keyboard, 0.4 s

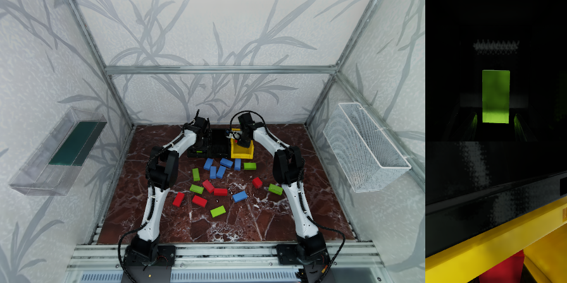R 170 843 696, -9 89 44, 27 -40 88, 31. L -77 837 641, 2 93 36, 100 -1 -4, 41. Camera 884, 0 77 64, 100 0 0

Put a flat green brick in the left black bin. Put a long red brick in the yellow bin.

R> x31 L> d5 r59 s19 k1 e4 j1 z5
